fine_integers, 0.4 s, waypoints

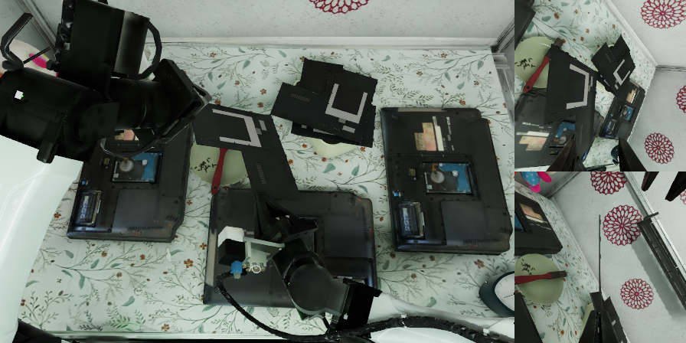R 259 6 217, 92 38 -7, 27 -49 83, 2. L 366 99 340, 45 -46 -76, 34 -70 63, 35. Camera 54 23 821, 39 -2 -92, -5 -100 0
25862,555,21718,15778,13030,18272,160,36605,9871,34044,24055,6431,4519,3471

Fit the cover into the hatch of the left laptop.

26166,528,22195,18300,11204,20158,0,37153,9072,33274,24155,6416,4282,3566
